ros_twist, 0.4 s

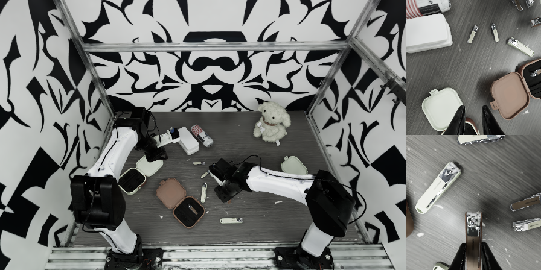R 233 -31 51, 19 14 -97, 58 -81 -1, 17. L 346 215 172, 16 -40 -90, -92 -39 1, 18. Camera -122 67 885, 63 -1 -78, -1 -100 1

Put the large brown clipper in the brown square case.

right_twist: {linear: {x: -0.054, y: 0.102, z: 0.002}, angular: {x: 0.00, y: -0.01, z: 0.15}}
right_gripper: {position: 0.000}
left_twist: {linear: {x: 0.000, y: 0.000, z: 0.000}, angular: {x: 0.00, y: 0.00, z: 0.00}}
left_gripper: {position: 0.017}
